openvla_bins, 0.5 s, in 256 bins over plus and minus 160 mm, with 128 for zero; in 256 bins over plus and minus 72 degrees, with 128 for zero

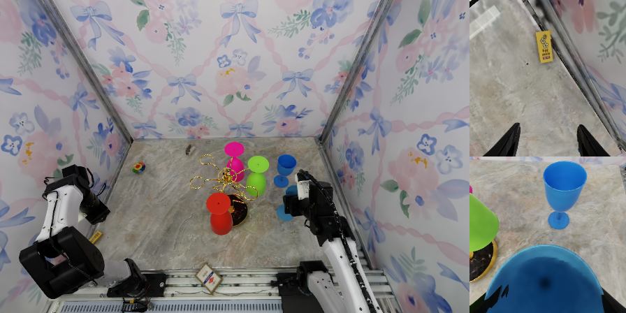R 228 154 758, -11 -12 99, 99 -9 10, 80. L -530 222 773, -25 57 78, -79 -59 18, 60. Camera 879, -1 -64 -77

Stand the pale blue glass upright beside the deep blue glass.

128 145 149 127 128 128 188 99 167 150 101 123 116 164
